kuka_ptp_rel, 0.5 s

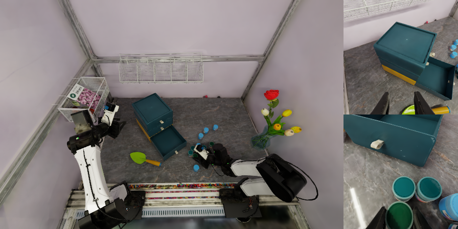R joints 32 78 10 30 -22 -18, 219 -96 36, 42 71 -57, 86 -51 -1, 32. L joints 26 59 73 -57 45 34, 281 306 330, 75 -42 -51, -48 -88 1, 34. Camera -126 70 891, 62 -2 -78, -2 -100 1

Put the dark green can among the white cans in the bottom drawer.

R: PTP_REL {A1 8.52, A2 -23.53, A3 5.90, A4 -27.68, A5 15.07, A6 11.37}
R: GRIP(25.8)
L: GRIP(34.1)
